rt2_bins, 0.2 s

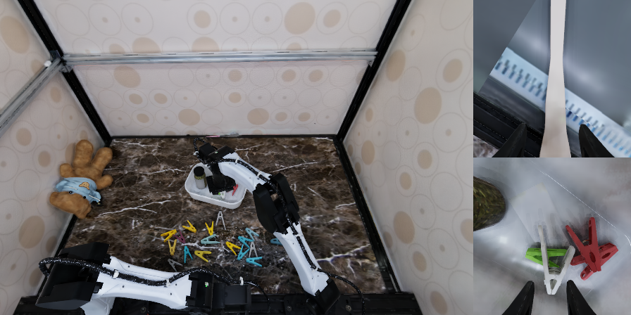R 405 -4 49, 14 3 -99, 27 -96 2, 35. L -51 -25 57, -28 -18 -94, -56 83 1, 52. Camera -123 -63 883, 64 0 -77, -1 -100 0

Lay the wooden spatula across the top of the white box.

0 132 125 153 131 123 128 158 128 130 116 128 128 127 110
